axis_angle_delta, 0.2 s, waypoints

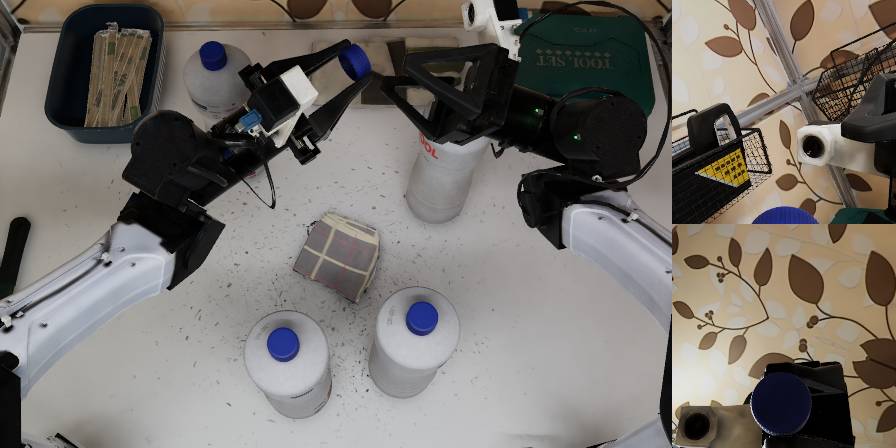R 367 -64 364, 20 94 27, 34 20 -92, 75. L 370 -9 377, 49 -82 29, -72 -57 -40, 30. Camera -1 -2 854, 40 1 -92, 0 -100 -1

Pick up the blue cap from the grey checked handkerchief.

right position: 0.0 0.0 0.0; rotation: 0.84 0.22 -0.49 0.1; gripper: 7.5
left position: -0.3 -1.8 -0.4; rotation: 0.36 -0.28 -0.89 0.2; gripper: 1.4
